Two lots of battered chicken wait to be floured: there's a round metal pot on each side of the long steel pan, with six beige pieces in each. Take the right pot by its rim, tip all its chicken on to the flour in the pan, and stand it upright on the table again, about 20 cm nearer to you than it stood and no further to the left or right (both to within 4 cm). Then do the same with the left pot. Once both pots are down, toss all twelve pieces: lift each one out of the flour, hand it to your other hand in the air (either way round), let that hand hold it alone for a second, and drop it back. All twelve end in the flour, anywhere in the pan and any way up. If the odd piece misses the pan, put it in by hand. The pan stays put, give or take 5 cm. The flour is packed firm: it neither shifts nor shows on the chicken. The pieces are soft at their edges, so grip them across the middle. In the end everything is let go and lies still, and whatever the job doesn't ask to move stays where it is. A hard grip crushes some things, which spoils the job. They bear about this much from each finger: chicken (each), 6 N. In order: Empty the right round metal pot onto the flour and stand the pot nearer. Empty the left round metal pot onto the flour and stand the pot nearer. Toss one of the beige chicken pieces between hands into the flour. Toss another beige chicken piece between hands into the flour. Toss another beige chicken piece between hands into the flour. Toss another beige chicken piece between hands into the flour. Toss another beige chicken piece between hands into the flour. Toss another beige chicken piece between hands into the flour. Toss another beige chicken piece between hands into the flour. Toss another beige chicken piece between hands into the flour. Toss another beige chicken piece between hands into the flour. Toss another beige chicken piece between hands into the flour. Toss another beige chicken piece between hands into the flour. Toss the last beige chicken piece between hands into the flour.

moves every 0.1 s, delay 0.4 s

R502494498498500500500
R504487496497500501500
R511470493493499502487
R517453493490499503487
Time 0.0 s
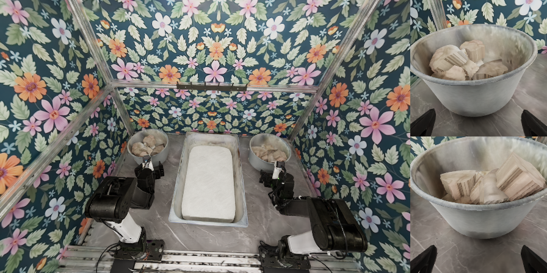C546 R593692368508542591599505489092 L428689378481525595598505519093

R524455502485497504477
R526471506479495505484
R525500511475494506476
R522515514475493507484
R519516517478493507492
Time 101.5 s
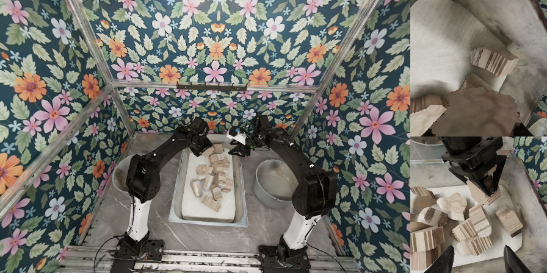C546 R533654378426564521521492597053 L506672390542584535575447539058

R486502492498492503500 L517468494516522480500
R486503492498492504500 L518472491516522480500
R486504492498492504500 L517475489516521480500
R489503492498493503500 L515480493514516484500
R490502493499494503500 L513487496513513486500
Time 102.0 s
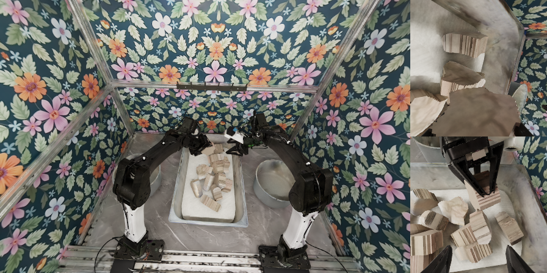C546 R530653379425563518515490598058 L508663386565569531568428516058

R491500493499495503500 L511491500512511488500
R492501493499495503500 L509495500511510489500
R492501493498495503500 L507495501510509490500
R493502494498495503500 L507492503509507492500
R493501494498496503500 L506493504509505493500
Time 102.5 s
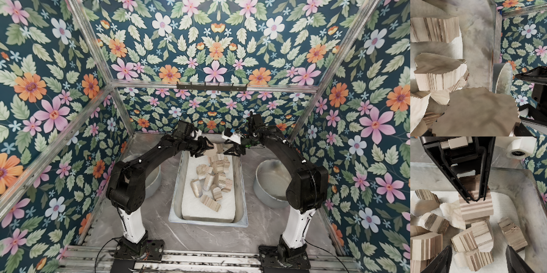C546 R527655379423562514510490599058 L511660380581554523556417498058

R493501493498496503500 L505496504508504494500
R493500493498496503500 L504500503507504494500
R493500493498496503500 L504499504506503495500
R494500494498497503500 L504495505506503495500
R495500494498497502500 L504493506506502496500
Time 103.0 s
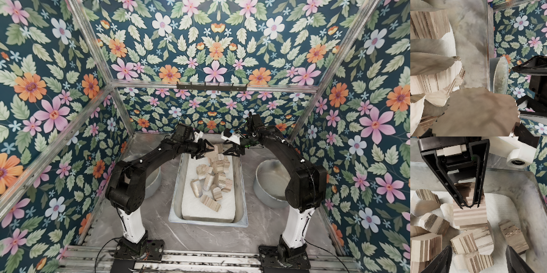C546 R526655379422562513508489599058 L512662378586548519550414491058

R495500494498497502500 L503494506506502496500
R496500495498497502500 L503495505505502496500
R497500496 L502495505505502497500
R499500497 L502496505504502497500
R500500498 L502498504503501498500
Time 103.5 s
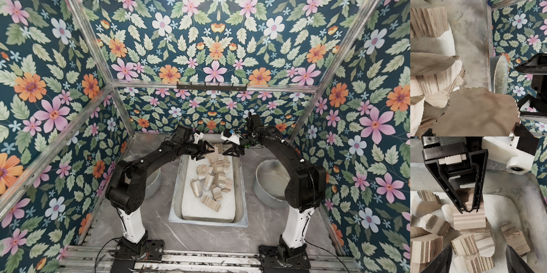C546 R525655378421561511506489599058 L512663378587546519548413489058

L501500503
L501502501
L500504500
L500505500
L500505500
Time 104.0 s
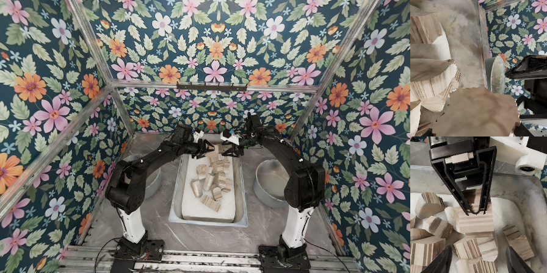C546 R524655377420559509504491599058 L513661379589542519545412484058

L500505500
L500505500
L500504500
L500504500
L500502500
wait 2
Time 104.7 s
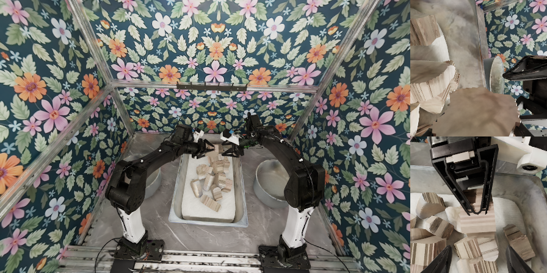C546 R524655377420560508504491600058 L513661379589542519545412484058

hold
R498502501503498500500
R496503502505495501500
R488509503507494501500
R483512504507493502500
R482511503506494502500
R485511502504496502500
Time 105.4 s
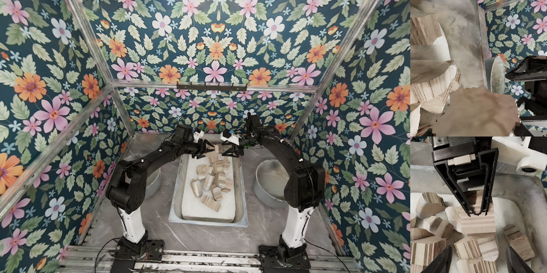C546 R524655377420560508503491600058 L513661379589542519545412484058

R488511502503498502500
R490511502
R491511501
R491511501
R493511501
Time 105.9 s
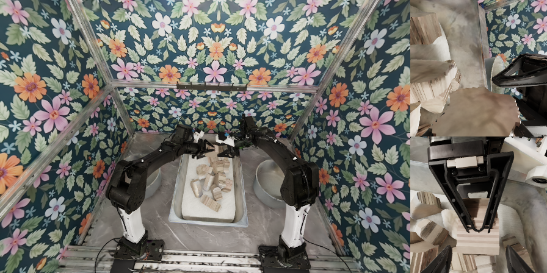C546 R519658378419559506496485599058 L513662379589542519545412484058

R494511501
R495512502
R497511501498502499484
R498510501498502499484
R500509500498502499491
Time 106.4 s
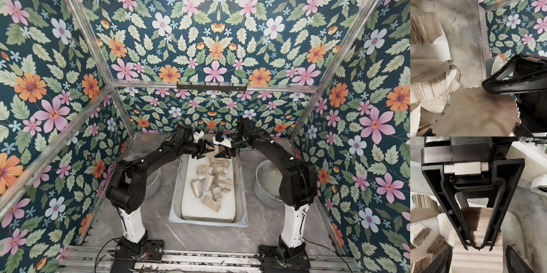C546 R515660379418557506494481598058 L513662379589542519545412484058

R501509501498502499500
R501510501498502499500
R501509501498502499500
R501508501498502499494
R501504501499501499494
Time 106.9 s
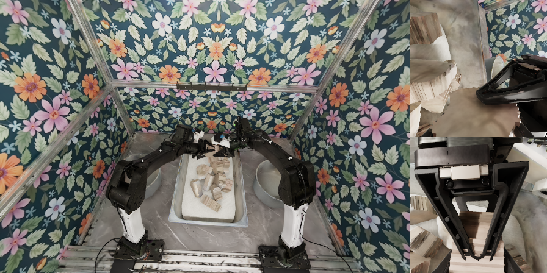C546 R514661379418557506494481598043 L513662379589542519545412485058

R501502501
R501502500
R501502500
R501502500
R501502500
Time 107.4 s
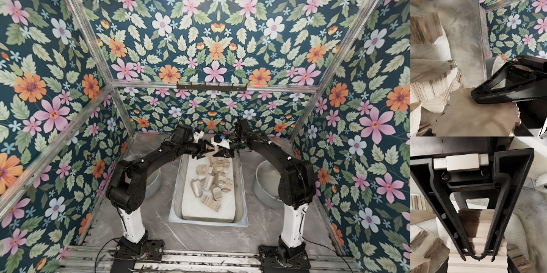C546 R514662379418557506495483598038 L513662379589542519545412485058

R501502500
R501502500
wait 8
L500499500500500500515
L500498500501500500515
L500498500500500500509
R499492500
R499492500
R499492500
R498493500
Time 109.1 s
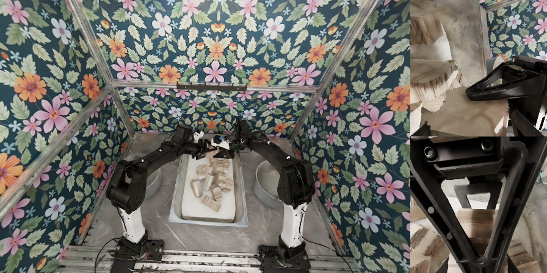C546 R514665379420559506496485599038 L513662379588542519545412485072

R498493499
R498493499 L496496499
R499493500 L492494498
R499493500 L479488494501501500500
R498493500 L468482490502501501500
R498493499 L460479484508504503500
R498494500 L460481477512507506500
R499494500 L463492469515510509500
R499495501 L465504464516512512500
R499495501 L466512460517513513500
R499495502 L466514460519513514500
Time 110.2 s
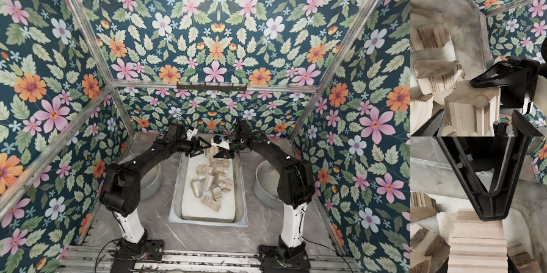C546 R514665379419559505496485599038 L503656380588542522546413481072

R495496512505501498500 L467514460520513514500
R491497522508502495500 L468513460521513514500
R487508533510503492500 L471513463519513513500
R485528539509504489500 L474514466517512512500
R487545538506506487500 L478515471514511511500
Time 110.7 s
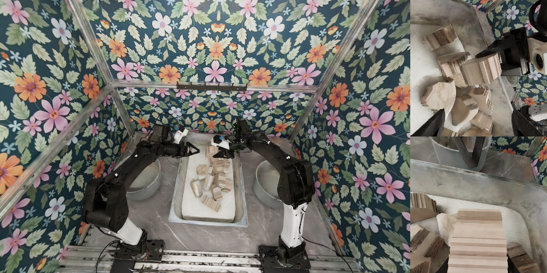C546 R514664379419558506496484599038 L489654370585547524553428456072

R490553539506507486500 L480516470513510510500
R490549540508507486500 L480515470513510510500
R490543541511506487500 L480514470512509509500
R489543540512506487500 L480513471512509509500
R492544535511506488500 L482514472511509508500
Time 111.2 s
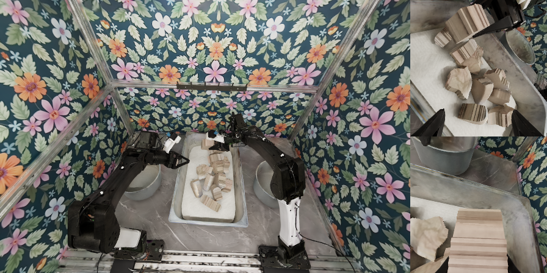C546 R509661389420559514495471596038 L479654361582551527555448435072

R493543531509506489500 L485514473509508507500
R495540528508506490500 L489513476506508506500
R497531523506505492500 L494511480503506504500
R499528519506505493500 L494511481503506503500
R499526516505504493500 L494512480502506503500
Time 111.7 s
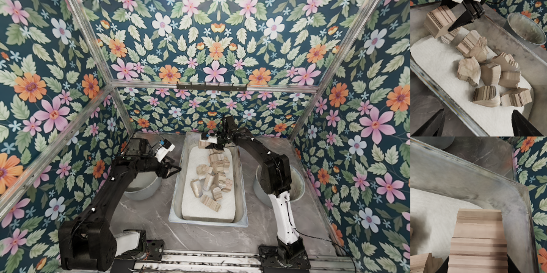C546 R504674402429566524495461592038 L469656353578554532553470421072

R499527515505504493500 L493512480502505503500
R499530513503504493500 L495511481502505502500
R499531512503504493500 L496511481501505501500
R499529512503504494500 L496510482501505501500
R499527512503503494500 L497509482500505501500
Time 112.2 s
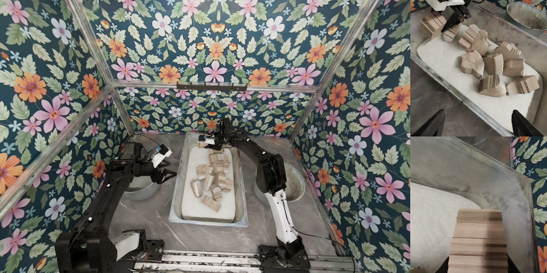C546 R503679407433568531495455589038 L465657349576556534551482416072

R499527511502503495500 L498509483500504500500
R500526509501503495500 L500509484498504499500
R501523508501503495500 L502509486496503498500
R501520507501503496500 L503509488496503498500
R501519507501503496500 L503508489495502497500
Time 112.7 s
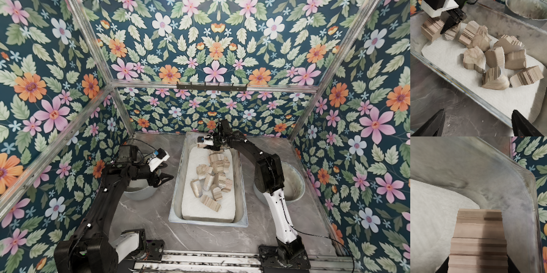C546 R502683409435568534494452587038 L462658346574557535549490413072

R501519507501503496500 L503508490495502497500
R501520506500503496500 L503508490495501497500
R501518505500503496500 L503507491496501497500
R501513503499502497500 L502504494497501498500
R501504502 L501500497
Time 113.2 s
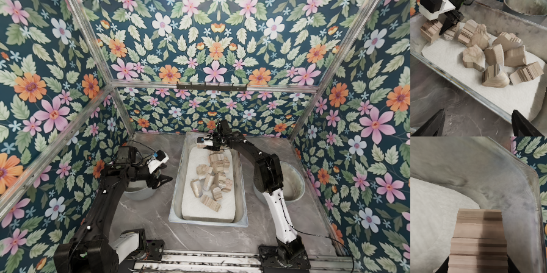C546 R502684410436569535494451587038 L462658345574557535547493412072

R500497501
R500496500
R500497499
R500498499
R500498499
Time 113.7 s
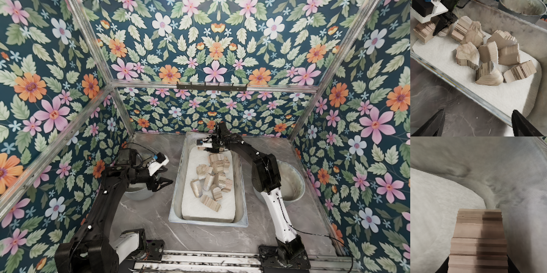C546 R502690411440571535494452587038 L462661342576557532546488412072

R500498499
R500498499
R500498499
R500498499
R500498499
R500498499
R500498499
R500498499
R500498499
R500498499
R500498500
R500498500
R500498500
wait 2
R499500500 L496502496503501502500
R499501501501500500500 L492503492506502503500
R499501501501500500516 L493503492505502503500
R500501501501500500516 L498504491503502502500
R500501501501500500510 L502505492
R500501500 L502506493
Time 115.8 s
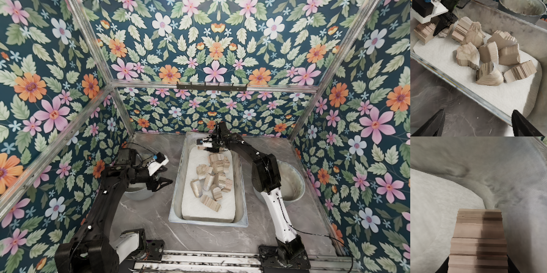C546 R502690411440572536495452587038 L461660342576556533545490412072

R504494497 L502507493497502499500
R508488494 L502507493497501499500
R513477487498504499500 L502506494497501499500
R518466481496507500500 L502505496
R515472483496507499500 L501501498
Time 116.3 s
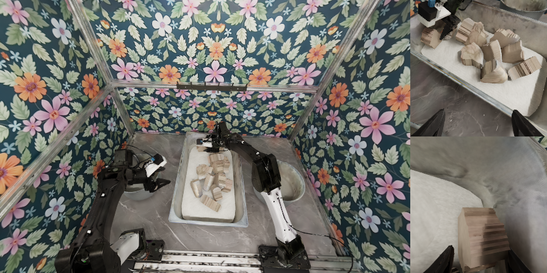C546 R502689411440571536495451587054 L460659342575556535545497411072

R514476478493513499500
R513486471489518498500
R511500474488516496500
R506498469488518497500
R506496467488521497500
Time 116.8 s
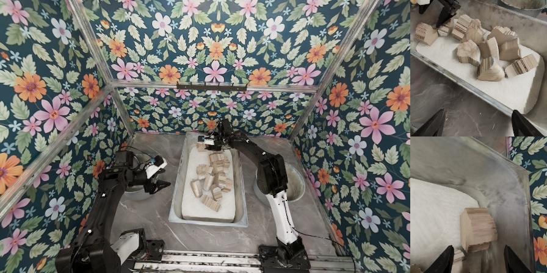C546 R504680407439570538498451587054 L460661340575557533544494410072

R509501471489519497500
R508497469490520497500
R508497466489523497500
R510503472490520496500
R507503468489521497500
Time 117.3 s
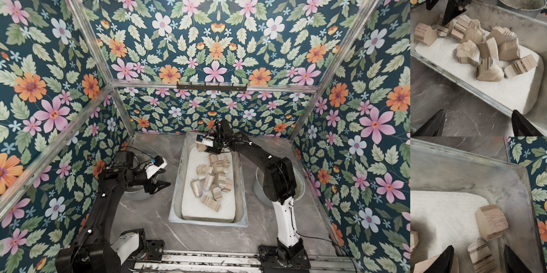C546 R504673396446574540515462591054 L460661340576557533544494410072

R508504465488523497500
R511507471490520496500
R508505467489521496500
R508504465489523496500
R510507471490520496500
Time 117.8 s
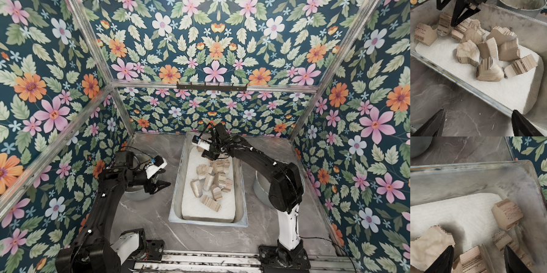C546 R501668384453577542534472590054 L460661340576557533544494410072

R510507467490521495508
R510507464489523495508
R512508472491520495500
R509508467490521495500
R509507465490524496500
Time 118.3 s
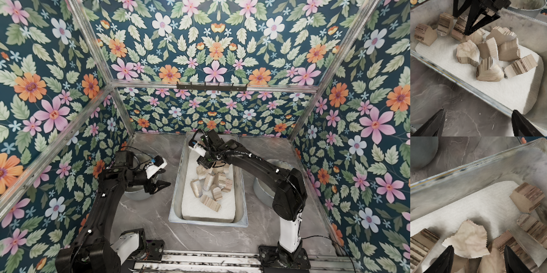C546 R498667370460582541551483584056 L460661340576557533544494410072

R511506473492521495500
R508505470492520496500
R509503473493521496500
R508502476494520496500
R506503479495518497500
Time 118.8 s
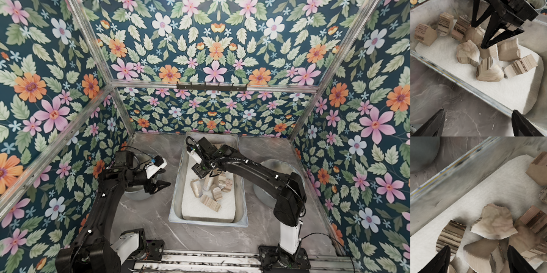C546 R496669357469588536568494573062 L460661340576557533544494410072

R506506484496517496500
R508509489497515495500
R508509492498513495500
R507511494498511495500
R507512496499509494500
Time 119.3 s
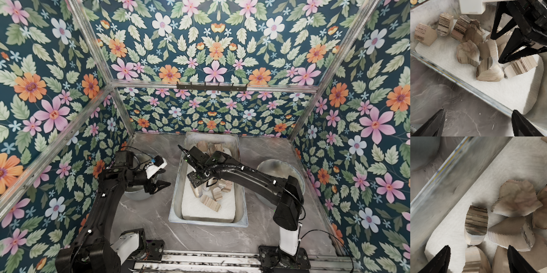C546 R493670345475591532581502559062 L460661340576557533544494410072

R507513497499508494500
R506515498499507493500
R506517499499507493500
R506517500499506493500
R507516502500504493500
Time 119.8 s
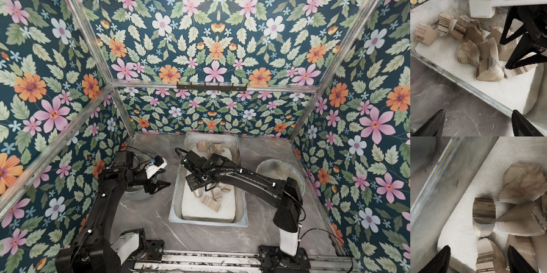C546 R493670341477593530587506549062 L460661340576557533544494410072

R507514503501503492500
R507514503501502492500
R507514503501502492500
R508513503501501492500
R507511503501501493500
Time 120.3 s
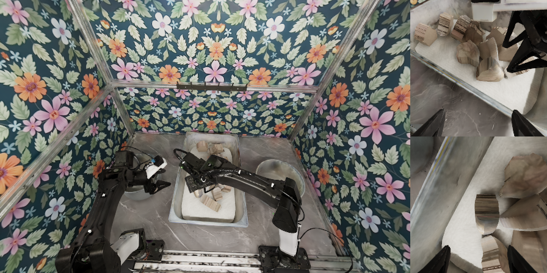C546 R492671339478593529590508544062 L460661340576557533544494410072

R505506502501500496500
R503501502
hold
hold
hold
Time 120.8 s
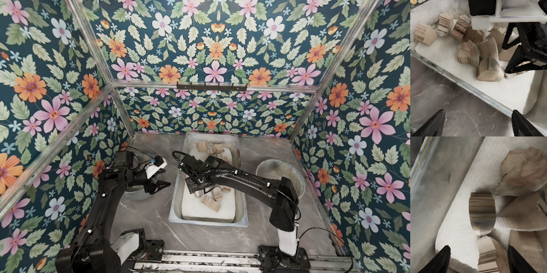C546 R494674339484594529590503542062 L460661340576557533544494410072

hold
R498506503
R497513506
R495524510501499501500
R494533512
R495537512
R495527511
